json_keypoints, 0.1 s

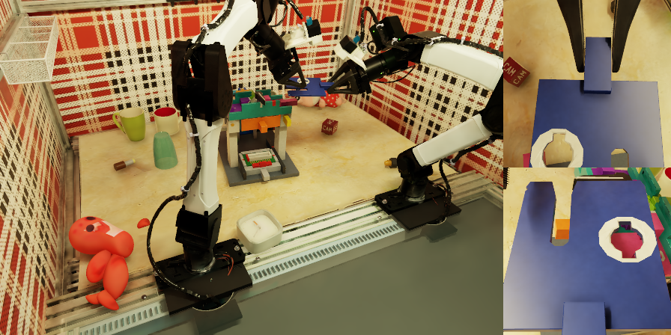R 213 -144 284, 37 81 -45, 93 -31 21, 18. L 238 -53 327, -4 -71 -70, -92 30 -25, 90. Camera -517 394 640, 75 -32 -58, -39 -92 0
{"right": {"points": [168.2, -241.1, 337.7, 195.6, -138.0, 279.7, 230.5, -149.8, 287.4]}, "left": {"points": [243.4, 31.9, 411.5, 187.3, -36.6, 313.5, 288.7, -70.2, 341.0]}}

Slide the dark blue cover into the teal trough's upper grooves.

{"right": {"points": [187.3, -253.2, 335.0, 217.8, -151.2, 278.7, 236.6, -156.9, 282.2]}, "left": {"points": [242.6, 65.9, 425.1, 190.1, -7.1, 328.1, 293.4, -36.4, 358.3]}}
